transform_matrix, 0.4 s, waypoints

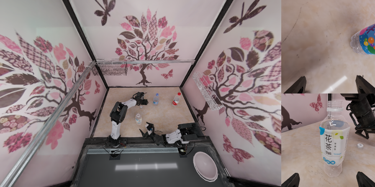R 110 34 118, 73 66 -15, 67 -74 -1, 91. L 421 13 62, 38 -52 -77, -35 -85 40, 77. Camera -126 63 894, 64 0 -77, -1 -100 -1
right matrix: 0.116 0.672 0.732 0.110 0.098 -0.741 0.665 0.034 0.988 -0.006 -0.151 0.118; gripper: 0.091
left matrix: 0.854 -0.354 0.381 0.421 -0.121 -0.847 -0.517 0.013 0.506 0.396 -0.766 0.062; gripper: 0.077

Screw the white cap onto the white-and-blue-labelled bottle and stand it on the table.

right matrix: 0.106 0.625 0.774 0.118 0.105 -0.781 0.616 0.028 0.989 0.015 -0.148 0.113; gripper: 0.092
left matrix: 0.939 -0.013 0.344 0.429 0.115 -0.930 -0.350 0.019 0.324 0.368 -0.872 0.072; gripper: 0.074
